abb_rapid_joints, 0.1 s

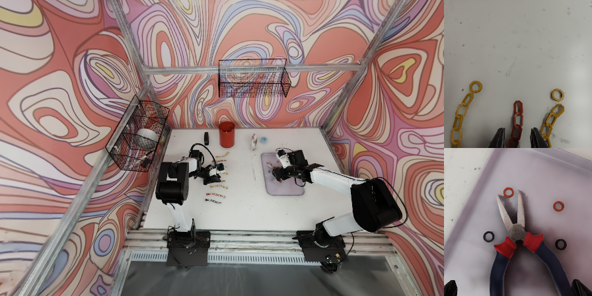R joints 19 84 43 -14 -1 -3, 333 -183 62, 52 21 -83, 38 -92 1, 91. L joints -3 103 54 -33 44 79, 305 166 33, 6 -70 -71, -100 -8 1, 22. Camera -154 115 880, 63 3 -78, 0 -100 -4
T_ROB_R: MoveAbsJ [19.4,84.4,43.0,-14.4,-1.4,-3.3], vmax, fine, tool0;
T_ROB_R: g_MoveTo 91.3;
T_ROB_L: MoveAbsJ [-3.3,103.3,53.8,-32.7,44.4,78.7], vmax, fine, tool0;
T_ROB_L: g_MoveTo 22.3;

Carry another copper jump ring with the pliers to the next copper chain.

T_ROB_R: MoveAbsJ [14.6,85.3,45.3,-15.8,-9.5,-15.1], vmax, fine, tool0;
T_ROB_R: g_MoveTo 92.4;
T_ROB_L: g_MoveTo 21.5;
